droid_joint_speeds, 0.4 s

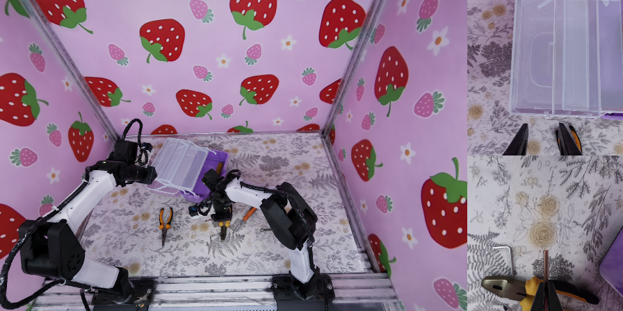R joints 45 109 74 -44 -17 -58, 244 -2 58, -6 33 -94, 97 24 2, 4. L joints -7 88 70 -41 3 6, 383 246 169, 51 -12 -85, -24 -97 -1, 31. Camera -121 -100 900, 63 2 -78, -2 -100 -3

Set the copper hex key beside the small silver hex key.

[0.21, 0.20, 0.21, -0.07, -0.02, -0.16, 1.00, 0.31, -0.15, -0.17, 0.02, 0.17, 0.25, 0.67]
